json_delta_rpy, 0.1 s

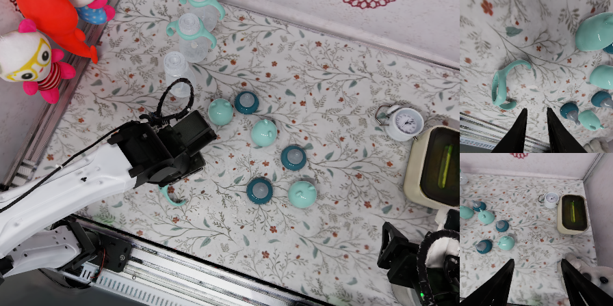R 236 -302 231, 69 6 -72, 9 -100 0, 72. L 247 134 103, 14 -7 -99, 70 -70 15, 31. Camera 156 7 762, 22 6 -97, 31 -95 1

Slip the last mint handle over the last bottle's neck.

{"right": {"grip": 0.77}, "left": {"position": {"x": -10.8, "y": -2.5, "z": -2.9}, "rotation": {"roll": 1.4, "pitch": 1.2, "yaw": 2.8}, "grip": 0.32}}
